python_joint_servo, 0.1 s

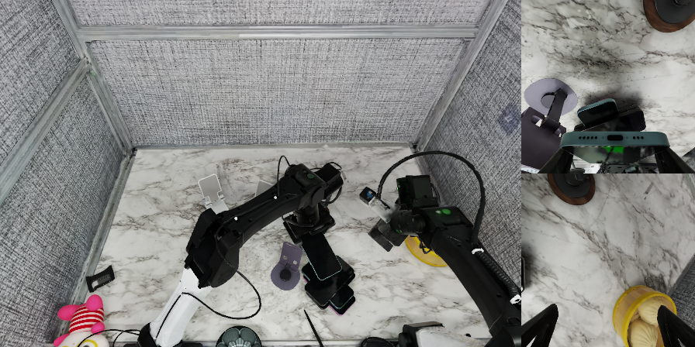R joints 6 68 54 -46 2 -42, 295 -281 169, 52 1 -86, 63 -68 37, 91. L joints -51 131 126 -77 8 -75, 280 -81 127, -3 -19 -98, 39 -91 16, 71. Camera -140 57 896, 64 0 -77, -1 -100 -1
right.servo_j([0.099, 1.178, 0.946, -0.800, 0.027, -0.738])
right.gripper.move(0.091)
left.servo_j([-0.891, 2.292, 2.195, -1.339, 0.142, -1.303])
left.gripper.move(0.071)

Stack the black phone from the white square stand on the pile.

right.gripper.move(0.092)
left.servo_j([-0.910, 2.345, 2.211, -1.385, 0.315, -1.498])
left.gripper.move(0.057)
